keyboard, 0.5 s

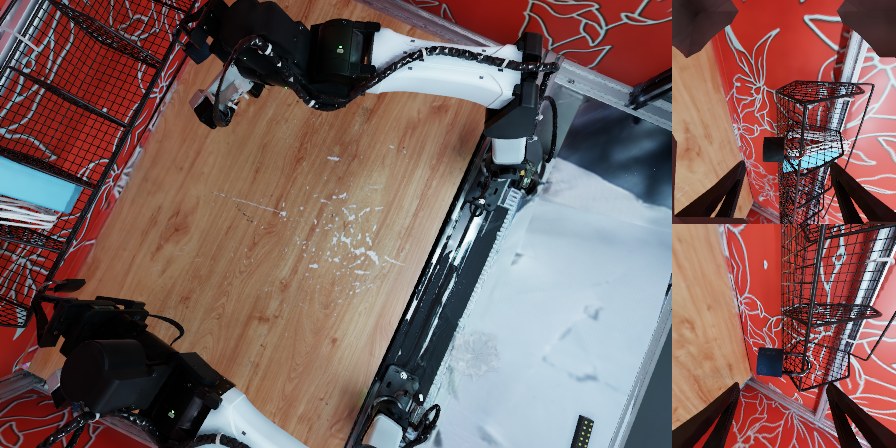R -191 558 318, -79 45 42, -41 -89 18, 88. L -379 559 -70, -85 34 42, -30 -94 14, 89. Camera 872, 0 100 8, 100 0 0

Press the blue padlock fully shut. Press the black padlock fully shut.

R> a17 f10 w11 k1 e1 j1 L> a19 f8 w11
